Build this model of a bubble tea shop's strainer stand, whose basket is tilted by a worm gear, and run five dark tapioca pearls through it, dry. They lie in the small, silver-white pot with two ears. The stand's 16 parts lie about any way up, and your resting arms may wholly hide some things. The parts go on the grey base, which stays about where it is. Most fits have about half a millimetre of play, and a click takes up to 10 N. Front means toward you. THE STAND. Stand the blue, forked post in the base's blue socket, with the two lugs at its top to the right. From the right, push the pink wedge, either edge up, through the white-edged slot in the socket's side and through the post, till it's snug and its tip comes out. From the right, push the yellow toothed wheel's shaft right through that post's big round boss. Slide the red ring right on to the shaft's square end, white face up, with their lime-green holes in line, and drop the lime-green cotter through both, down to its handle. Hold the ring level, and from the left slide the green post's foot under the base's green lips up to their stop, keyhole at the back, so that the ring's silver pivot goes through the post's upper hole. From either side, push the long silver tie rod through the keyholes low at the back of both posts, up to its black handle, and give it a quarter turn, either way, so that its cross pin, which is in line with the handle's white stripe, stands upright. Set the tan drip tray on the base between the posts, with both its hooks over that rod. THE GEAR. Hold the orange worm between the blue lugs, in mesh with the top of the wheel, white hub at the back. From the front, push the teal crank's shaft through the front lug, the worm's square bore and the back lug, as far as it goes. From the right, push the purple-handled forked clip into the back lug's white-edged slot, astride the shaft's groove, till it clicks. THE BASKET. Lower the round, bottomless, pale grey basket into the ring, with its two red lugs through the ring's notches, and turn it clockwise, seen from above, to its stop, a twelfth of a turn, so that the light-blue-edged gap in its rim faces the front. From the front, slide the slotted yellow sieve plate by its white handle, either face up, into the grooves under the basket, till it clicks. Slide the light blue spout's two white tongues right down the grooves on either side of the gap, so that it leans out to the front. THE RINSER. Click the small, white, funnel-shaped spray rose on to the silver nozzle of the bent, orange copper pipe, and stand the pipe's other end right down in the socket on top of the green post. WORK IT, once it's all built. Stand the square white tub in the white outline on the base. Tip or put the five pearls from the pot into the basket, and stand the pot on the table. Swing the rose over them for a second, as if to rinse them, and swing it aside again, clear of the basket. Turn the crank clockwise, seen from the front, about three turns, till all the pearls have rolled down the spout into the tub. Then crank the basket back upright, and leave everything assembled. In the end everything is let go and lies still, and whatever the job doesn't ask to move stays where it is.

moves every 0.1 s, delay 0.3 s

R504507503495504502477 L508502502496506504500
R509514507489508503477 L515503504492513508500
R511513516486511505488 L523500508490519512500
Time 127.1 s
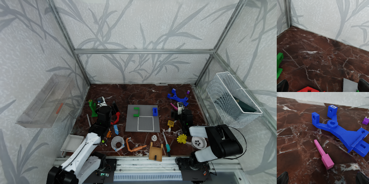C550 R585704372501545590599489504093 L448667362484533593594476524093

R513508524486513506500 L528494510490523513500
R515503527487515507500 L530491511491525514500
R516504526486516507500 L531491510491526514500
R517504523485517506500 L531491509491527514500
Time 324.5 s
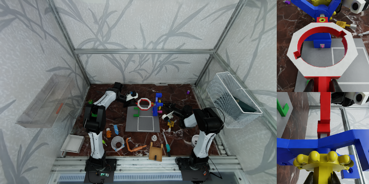C550 R549686374415497553502400499023 L500685374585553498498499400022

L503500499
L503500499
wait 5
L501500500
L501499500501500500490
L505498499501501499490
L509497498501502498490
L511497498501502498490
L511497499502502498490
L511497499
L510497499
L510497498
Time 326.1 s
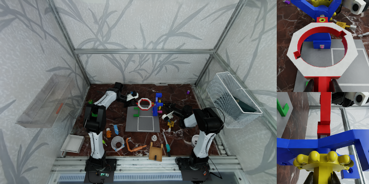C550 R549686374415497553502400499023 L501685374585553498499498400022

L510497498
L511497498
L511497498
L506499499501501499490
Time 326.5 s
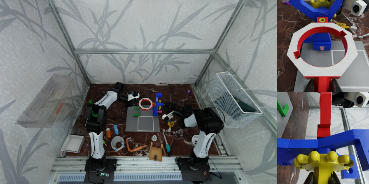C550 R549686374415497553502400499023 L502685374585553498499498400022

L502500500501500500490
L501500500
L501500500
hold
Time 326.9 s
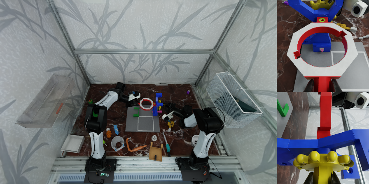C550 R549686374415497553502400499023 L504685374585553498499498400022

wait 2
L503500500
L506500499
L505500499
L505500500
L505500500
L505500500
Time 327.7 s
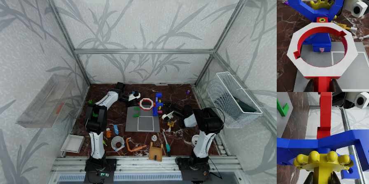C550 R549686374415498553502400499023 L504685374585553498499498400022

L505500500
L505500500
L504500500
L504500500
L504500500
L504500500502500501535
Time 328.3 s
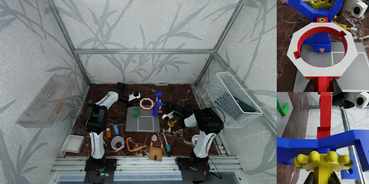C550 R549686374415498553502400499023 L504685374585552498499498400022

L504499500502500501535
L503499500502500501528
L500498502
L499498502
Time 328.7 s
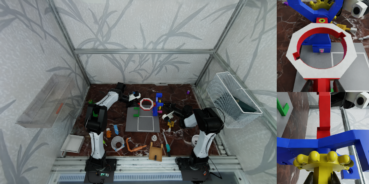C550 R549686374415498553502400499023 L505686373585552497498498400041

L499498501
L499498501
L499499501
L499499501
